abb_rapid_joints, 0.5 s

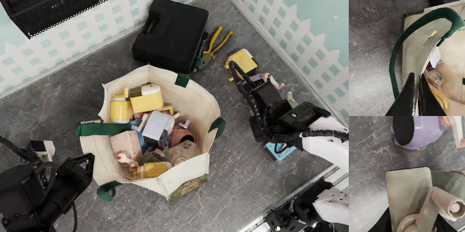R joints 2 73 41 -43 20 14, 241 -352 77, 24 -33 -91, -28 -92 26, 46. L joints -20 87 62 -17 26 -42, 371 96 187, 48 -62 -62, -1 -71 71, 5. Camera 160 1 820, 29 -18 -94, -53 -85 0
T_ROB_R: MoveAbsJ [2.0,73.4,41.2,-43.5,20.3,14.1], vmax, fine, tool0;
T_ROB_R: g_MoveTo 46.4;
T_ROB_L: MoveAbsJ [-20.4,87.1,61.6,-17.3,26.1,-41.7], vmax, fine, tool0;
T_ROB_L: g_MoveTo 4.7;

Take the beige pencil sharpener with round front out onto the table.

T_ROB_R: MoveAbsJ [1.5,75.1,36.4,-35.5,20.8,14.0], vmax, fine, tool0;
T_ROB_R: g_MoveTo 39.8;
T_ROB_L: g_MoveTo 0.0;
